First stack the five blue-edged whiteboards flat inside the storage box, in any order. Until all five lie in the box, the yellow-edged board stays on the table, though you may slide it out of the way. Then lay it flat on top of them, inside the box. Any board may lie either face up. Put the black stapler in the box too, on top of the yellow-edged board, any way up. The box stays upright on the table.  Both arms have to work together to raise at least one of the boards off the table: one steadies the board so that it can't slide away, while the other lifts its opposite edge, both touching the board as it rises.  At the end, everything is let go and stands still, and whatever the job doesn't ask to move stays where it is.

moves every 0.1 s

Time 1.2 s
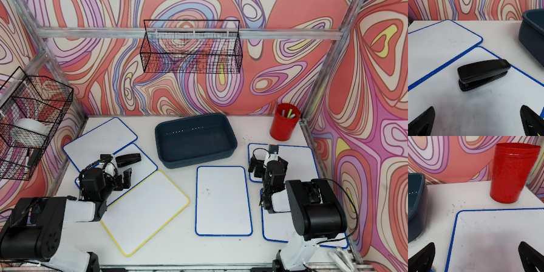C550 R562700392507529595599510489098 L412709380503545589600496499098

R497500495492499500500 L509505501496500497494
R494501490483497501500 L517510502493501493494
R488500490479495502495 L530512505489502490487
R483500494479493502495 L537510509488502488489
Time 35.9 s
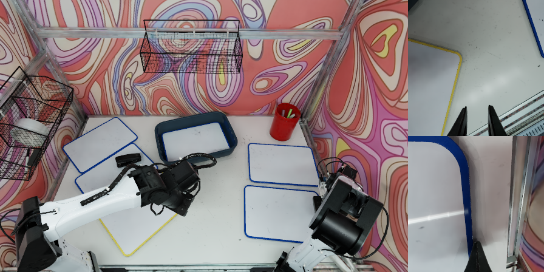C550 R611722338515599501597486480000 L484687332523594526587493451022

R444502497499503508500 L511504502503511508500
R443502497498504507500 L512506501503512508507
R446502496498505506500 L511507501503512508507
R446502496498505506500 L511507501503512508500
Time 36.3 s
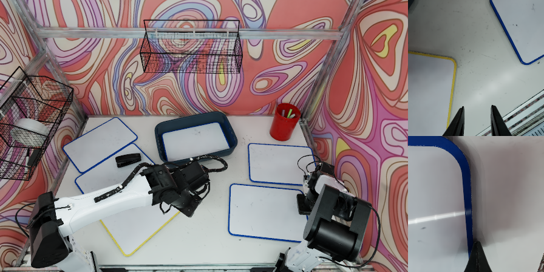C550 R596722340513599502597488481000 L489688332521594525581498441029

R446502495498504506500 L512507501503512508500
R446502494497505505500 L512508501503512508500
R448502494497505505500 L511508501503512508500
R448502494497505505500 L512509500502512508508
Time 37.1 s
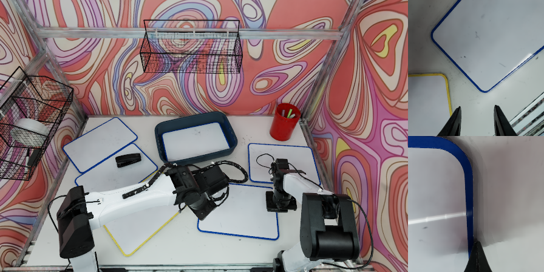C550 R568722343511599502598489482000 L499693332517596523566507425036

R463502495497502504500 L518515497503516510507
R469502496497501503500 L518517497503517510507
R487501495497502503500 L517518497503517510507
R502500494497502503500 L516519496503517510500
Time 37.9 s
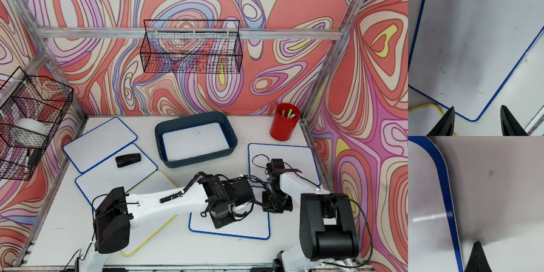C550 R566721342508600499598492479000 L514703329511597521536516408052

R501472501501493501500 L510520494502515510500
R495480508502489503500 L507517495502513508500
R491492509501485505500 L504515496502511508500
R488496510501484506500 L504513497502510507500
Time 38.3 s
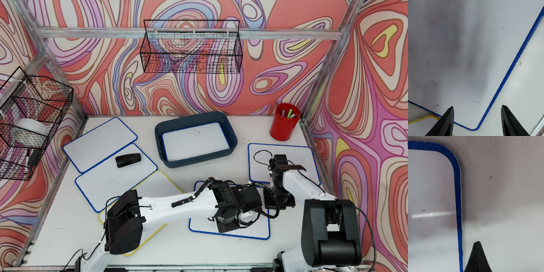C550 R565716343505600502599495488000 L517707327508597521524519405053

R484497516503481507500 L508518495502512508507
R481498522505478508500 L510523492502515510507
R479498526506476509500 L511528490501516510507
R476498528507474509500 L511529489501515510500
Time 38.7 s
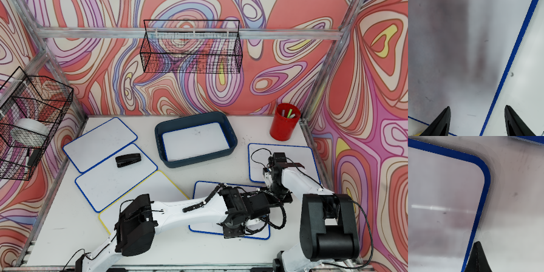C550 R561717347497600502600503507000 L523713325506598521511521403062

R474497529509473509500 L505521493501511508500
R474496529510473509500 L500512497501507506500
R474496528510473509500 L496505500501504505500
R473496528510473509500 L495503501501502504500
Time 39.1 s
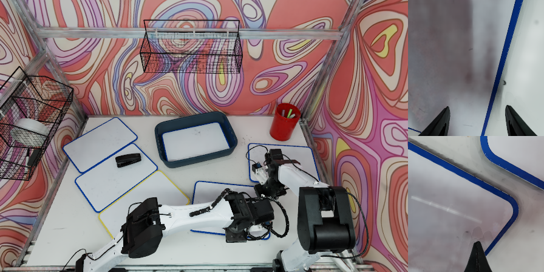C550 R555718353487599506595510531000 L524715323505598521504521402062

R472495527511473509500 L495504501501501504500
R472495526511473509500 L494506501501501504500
R472494526512473509500 L495506501501501504500
R471494526512473509500 L496505501
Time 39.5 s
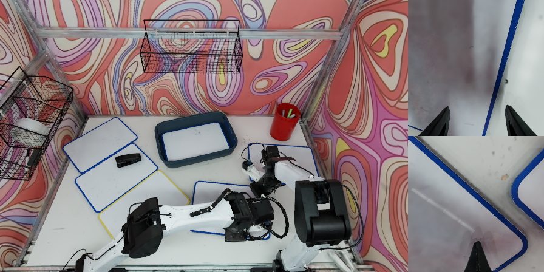C550 R549718359477597510583514553000 L523716324502598522502522402062

R471494525513473509500 L498503500
R470493525513473509500
R471493523514473509500
R470492523514473509500
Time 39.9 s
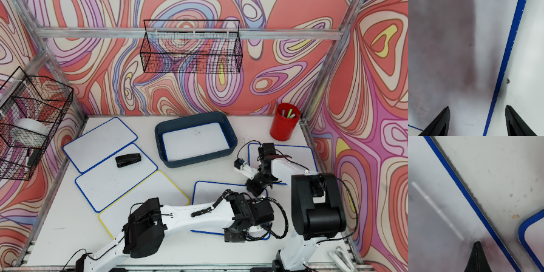C550 R542719364468594512567514573000 L523717324501598522502522402062

R470492522515473509500
R470491522515474509500
R470491521516474509500
R470491520515475508500
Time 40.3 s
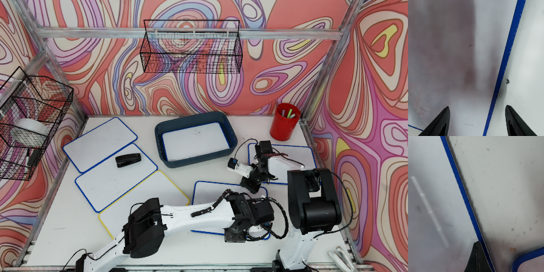C550 R536718368458590514548508588000 L523717324501598522502522402062

R475491516512481507500
R477491514511483506500
R479491512511484506500
R480492511510485506500
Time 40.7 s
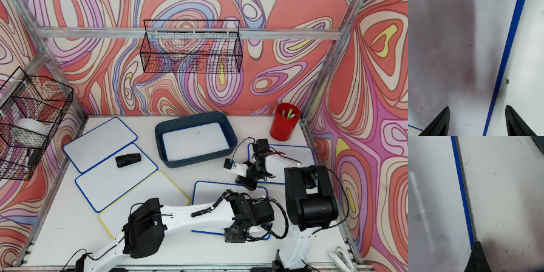C550 R532718371453587515533502594000 L523717324501598522502522402062

R482493510509487506500
R482493510508488505500
R482493510508489505500
R482493510507489505500
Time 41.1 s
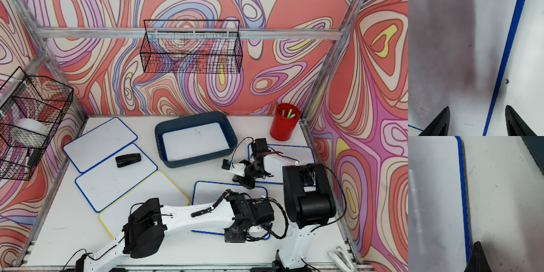C550 R529718373449584516524497597000 L523717324501598522502522402062

R482494509507489505500
R485494507505492504500
R487494505504494504500
R490493504503496503500
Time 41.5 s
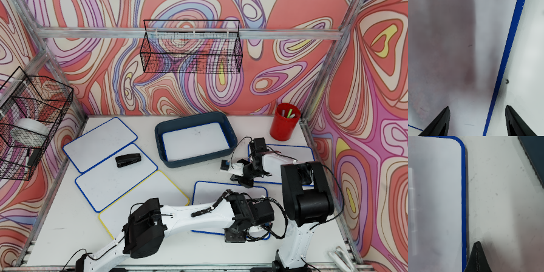C550 R527718374447583515519494598000 L523717324501598522502522402062

R491494504502497503500
R491494504502497503500
R491494504502497503500
R492495503502498503500
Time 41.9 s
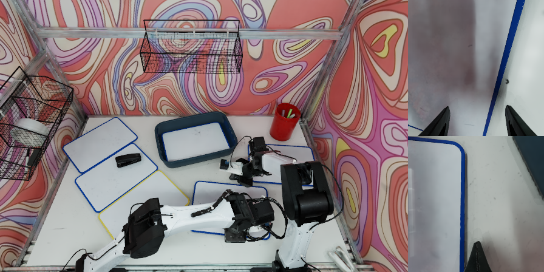C550 R526717375445582516517493598000 L523717324501598522502522402062

R495497501
R498499500
hold
hold
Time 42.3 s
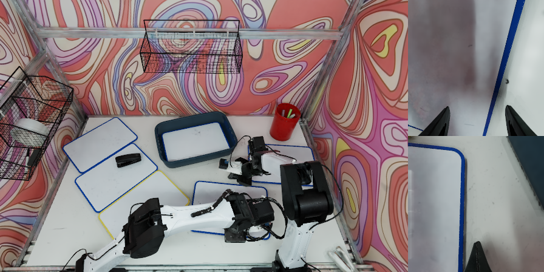C550 R525716375444581516516492598000 L523717324501598522502522402062

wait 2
R497501500 L496500501
R493501501 L493501502
R494506501 L492506501
R497511501 L494509501
R501514502 L499506501
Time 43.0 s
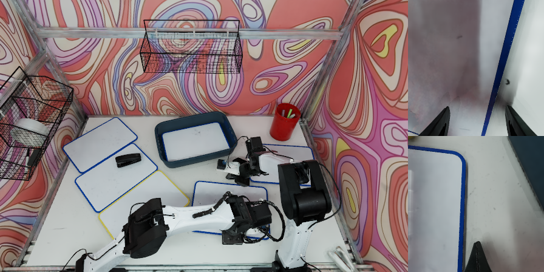C550 R523717376443581516515491598000 L521721323498598521501521402062

R502515500 L502504502501500496500
R502516498 L503504502501500496500
R502516497 L503508502501500497500
R502515497 L503510503
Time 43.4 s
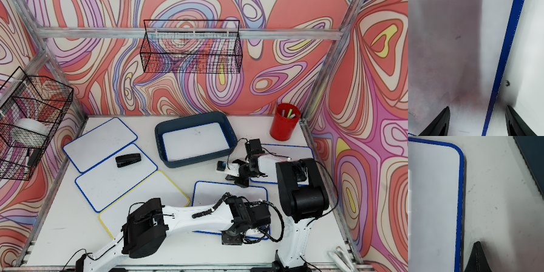C550 R523721376443580516515491598000 L521721323499598521501521402062

R502514497 L503512503
R502511495497501499500 L503511504
R503510493497501498500 L503510505
R503509489496501498500 L503509507
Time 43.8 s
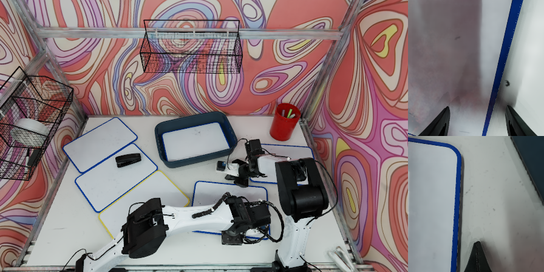C550 R522721377442580518515489598000 L521721323499598522500522402062

R503508486496501498500 L503508509
R503507484496502498500 L504507511
R503506482495502497500 L504506513
R503508479492501497500 L504505516502498497500
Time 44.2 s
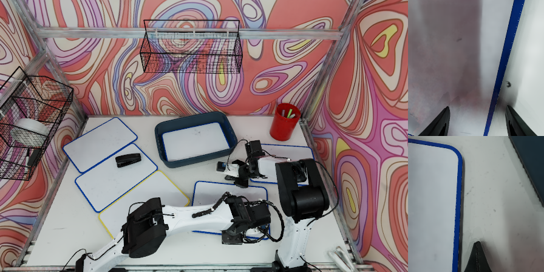C550 R522721376441579519515488598000 L521721324500598522500522402062

R504509475489501496500 L503505518503498497500
R505512470486501496500 L504502520504497497500
R505515465484501496500 L504500522506497497500
R506519454479501495500 L505495529509496496500
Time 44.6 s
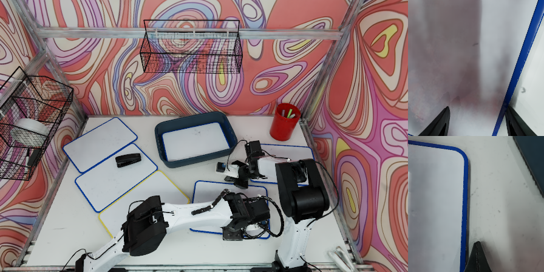C550 R522721375441579517515490598000 L522721327502597524502524403062

R506523444474500495500 L506489537512495494500
R506523446476500494500 L506489533510495494500
R507523448476500494500 L506489531510495494500
R507523448476500494500 L506488531511497489500
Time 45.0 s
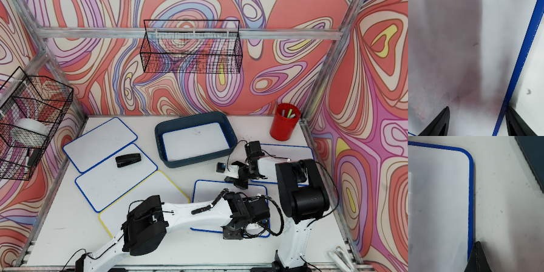C550 R522721374441579516515491598000 L523721328503597525502525403063

R507523448476500494500 L506486531512498484500
R507523448476500494500 L506484531513498480500
R507523448476500494500 L506483532513498478500
R507523448476500494500 L506482532514499477500
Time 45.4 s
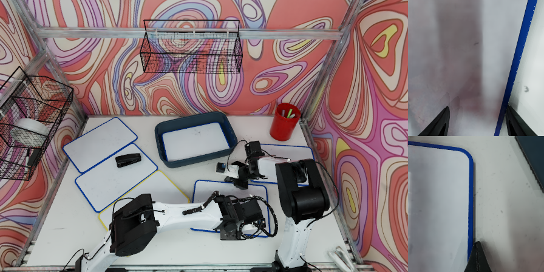C550 R522721374441579516515491599000 L523721328516595528502528404063

R507523448476500494500 L505481531515499477500
R507523448476500494500 L505479531515499477500
R507523448476500494500 L505478531515499477500
R507523448476500494500 L504477529518500479500
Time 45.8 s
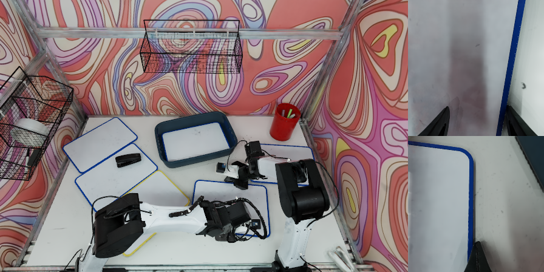C550 R521721374441579516515491599000 L523720328534589532503533406063

R507523449476500494500 L503475528521500480500
R507523449476500494500 L502475527524500484500
R507523449476500494500 L501475526526499487500
R507523449477500494500 L500475525527498491500
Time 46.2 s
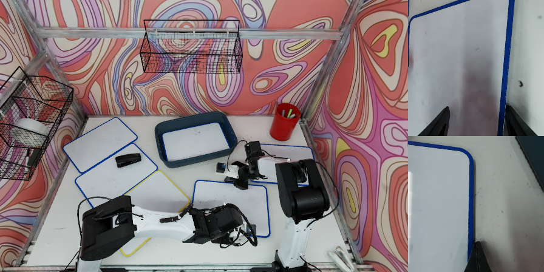C550 R521721374441579516515492599000 L523719328546580539500544410063

R507523449477500494500 L499475524527497493500
R507523449477500494500 L498476523526496494500
R507523449477500494500 L497476522526496494500
R507522451478500494500 L496479519525495494500
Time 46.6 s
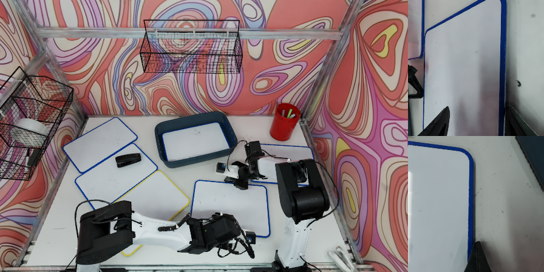C550 R521721374441579516515492599000 L523718327549572550496559419063

R507522454479501494500 L495481516524494495500
R507521457480501494500 L494484513523494495500
R508520460482501494500 L493487510521494495500
R508520463483501494500 L494486507521495495500
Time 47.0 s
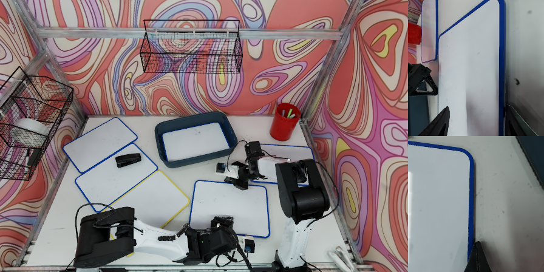C550 R521721374441579515515492599000 L523716326551561560496572431063

R508519466485501494500 L495485505520495496500
R508518469486501494500 L497485503519496496500
R508517471487501494500 L498484502517497495500
R506512472490501495500 L496483503518497495500
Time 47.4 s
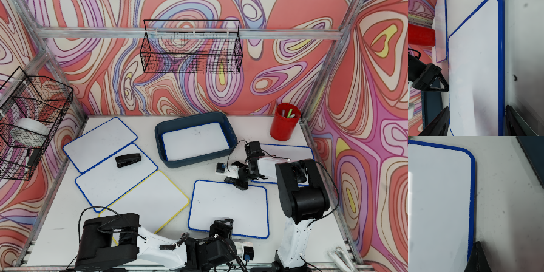C550 R521721374441579515515492599000 L522715325550552569494582443063

R505507473492501496500 L495482504520497495500
R505507473492501496500 L496480505520497494484
R505508475491501496500 L497477508520496493484
R505508478492501496500 L497473513516495492467
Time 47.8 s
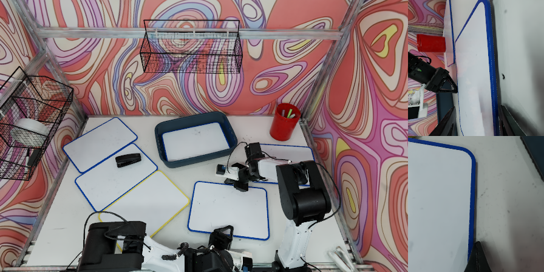C550 R521721372441579515515492599000 L522715321554543573490589456042

R505508478491501496500 L497470517513494491475
R505508479491501496500 L496470520509493490464
R504508478491501496500 L495473522507492491476
R504508477490501496500 L493477522505492493493
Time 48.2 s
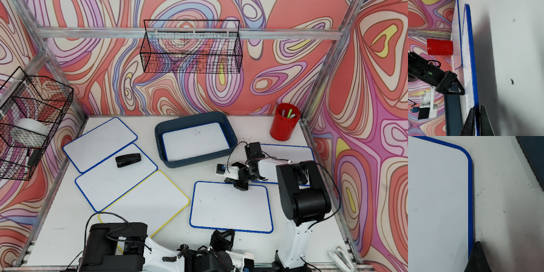C550 R522720373441579517515490598000 L524712321556538574491591461005

R505507479492501496500 L493479519505493493500
R505506482493501497500 L494480516504494493500
R505506483493502497500 L495480515504494493500
R504506483493501497500 L495480515504494493496
R504506483493501497500 L495480515504494493496
R505506483493501497500 L495480515504494493496
R504506483493501497500 L495480515504494493496
R504506483493501497500 L495480515504494493496
R504505483493501497500 L495481515504494493496
R504506483493501497500 L495482514503494493496
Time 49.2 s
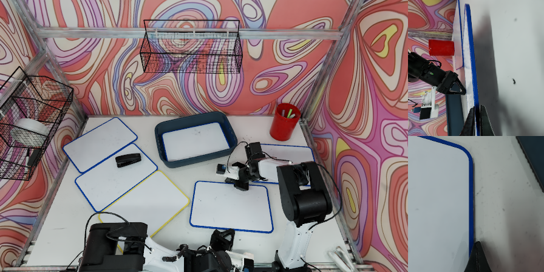C550 R522720373442580518515489598000 L524711322556536574491592462005

R502507484493501498500 L496483513502494493496
R502508484492500498500 L495484512502494493496
R501508484492500499500 L495484512502494494496
R501508484492500499500 L495484512502494494496
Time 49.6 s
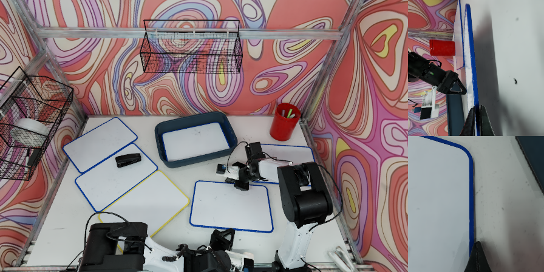C550 R522720373443580519516488598000 L524711322557536574491592462005

R501508484492500499500 L496484512502494494496
R501508484492500499500 L496485511502494494496
R501508483492500499500 L496486511502494494496
R501508483492500499500 L496487511501494495496
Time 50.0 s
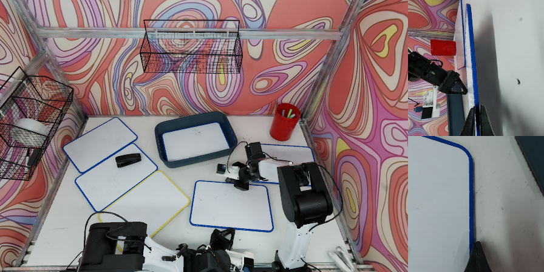C550 R522720373443580519516488598000 L524711322557535574492592463005

R501508483492500499500 L496487511501494495496
R501508483492500499500 L495487510501494495496
R501508483492500499500 L496485511502494495496
R501507483492500499500 L496483512502494495496
R501503483492500499500 L496478512502494495496
R501499483492500499500 L496472512502494495496
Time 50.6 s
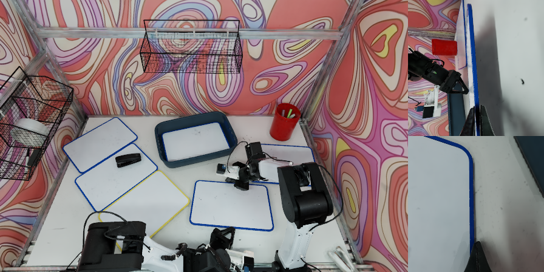C550 R523719373443580519516488598000 L524709323557534575493593463004

R501489485493500499500 L496463510501495495496
R501481489494500499500 L496457506501495496496
R503474509497500499500 L500452499
R503462535504501500500 L506456488498504501500
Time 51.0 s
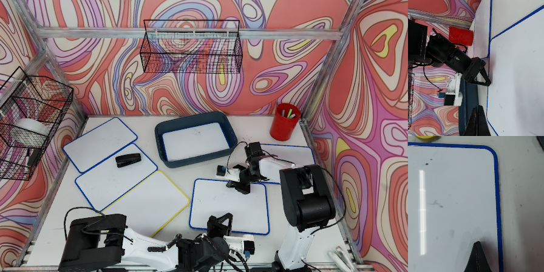C550 R523716368445583510515499599000 L521692330550527582504594467000

R515457543511501498500 L508478484497507504500
R500500500500500500500 L500500500500500500500
R500500500500500500500 L500500500500500500500
R497500500 L502504498
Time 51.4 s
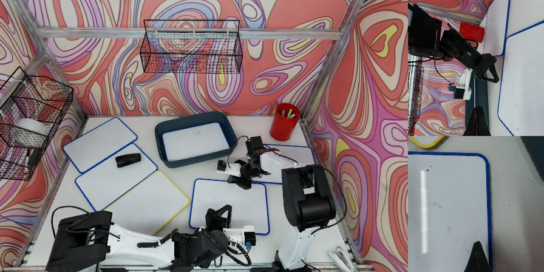C550 R523713368445583508515501599000 L519684333546523586509595470000

R497484521508500501500 L507507490498505502500
R499485523509501502500 L510508486497507502500
R499488521508501502500 L511508485497508501500
R499488520508501501500 L511508485497508501500
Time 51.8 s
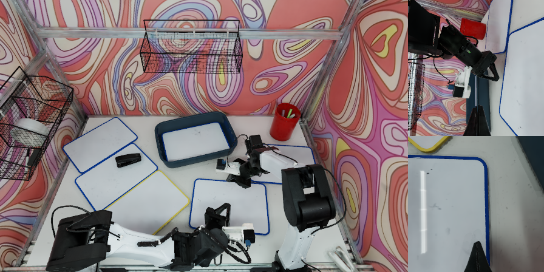C550 R523712369445583508515500599000 L518684334545522586510595470000

R499488520508501501500 L511508485497508501500
R500490517507501501500 L511508486497507501500
R500494512505501501500 L509508488497506501500
R501498507503501501500 L507507491498505501500
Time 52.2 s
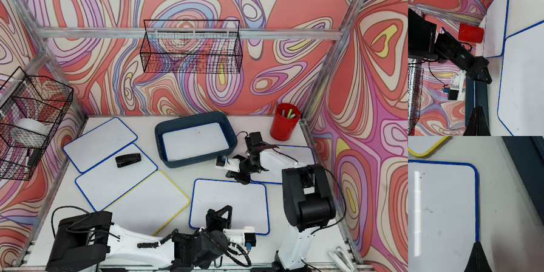C550 R522709373444582513515495599000 L520685331549524584508595469000

R500499504 L504506495498503501500
R500499502 L501505499
L500504500
L499502500
